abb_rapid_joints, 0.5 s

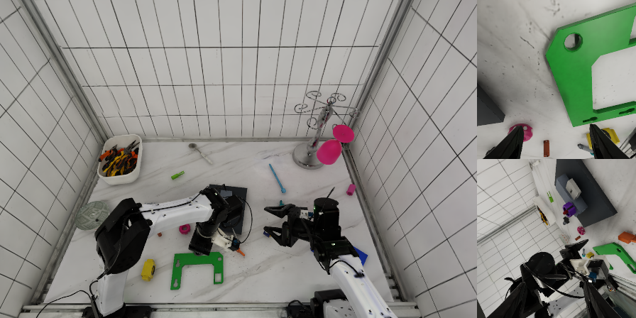R joints 5 51 24 -6 -51 95, 239 -154 178, 46 82 -34, -59 0 -81, 61. L joints -53 116 85 -74 -9 48, 212 68 56, -4 29 -96, -97 21 11, 65. Camera -126 -65 893, 65 0 -76, 0 -100 -1
T_ROB_R: MoveAbsJ [4.8,50.8,24.1,-6.0,-50.6,94.6], vmax, fine, tool0;
T_ROB_R: g_MoveTo 61.3;
T_ROB_L: MoveAbsJ [-53.0,116.4,85.0,-73.9,-8.6,48.3], vmax, fine, tool0;
T_ROB_L: g_MoveTo 64.5;

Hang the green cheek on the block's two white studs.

T_ROB_R: g_MoveTo 62.2;
T_ROB_L: MoveAbsJ [-55.6,111.9,79.6,-74.3,-10.4,34.8], vmax, fine, tool0;
T_ROB_L: g_MoveTo 65.7;
